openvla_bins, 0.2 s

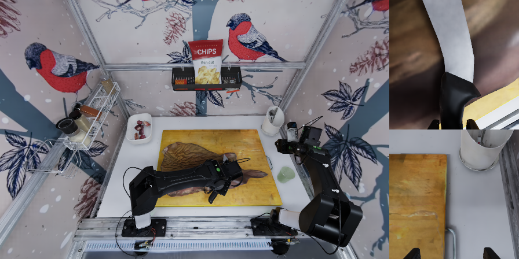R 457 75 821, 1 -7 100, 100 0 -1, 53. L 113 274 762, 15 46 87, 84 40 -36, 22. Camera 876, -1 -65 -76

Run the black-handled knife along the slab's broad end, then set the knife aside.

128 128 128 128 128 128 160 128 128 127 128 128 128 0
